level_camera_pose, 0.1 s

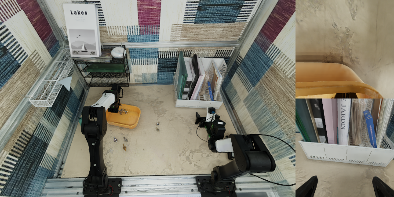R 358 781 490, 0 22 97, 100 -3 1, 89. L -261 859 584, -23 94 24, 12 -21 97, 4. Camera 891, -1 78 62, 100 1 0
R589695373500522597600497501089 L435715396477594524512479597004

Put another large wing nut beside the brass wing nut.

R590695373 L435698393478595522517481597000
